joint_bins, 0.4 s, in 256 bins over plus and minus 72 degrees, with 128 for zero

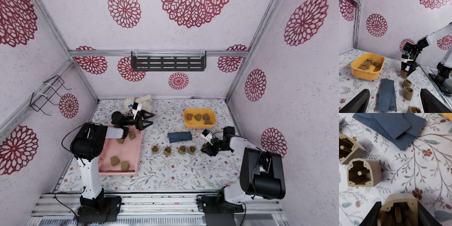R joints -13 92 45 -33 -36 -52, 291 -270 38, 27 53 -80, 71 -67 -20, 44. L joints -10 125 64 82 77 -37, 407 63 194, 2 -100 8, -96 1 28, 71. Camera -52 -41 799, 64 -1 -77, -1 -100 0

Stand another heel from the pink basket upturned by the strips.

128 128 128 129 128 128 87 128 128 128 128 128 128 210
